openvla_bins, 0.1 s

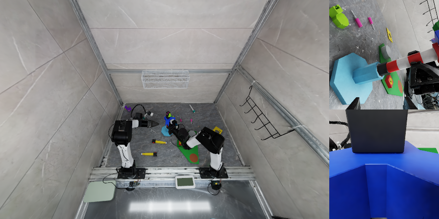R 31 121 891, -60 -61 52, 80 -46 39, 20. L -71 137 929, 97 6 22, 23 -21 -95, 48. Camera 910, 0 -65 -76

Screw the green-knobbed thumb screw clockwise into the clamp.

128 129 130 128 128 128 0 128 128 128 128 128 128 128
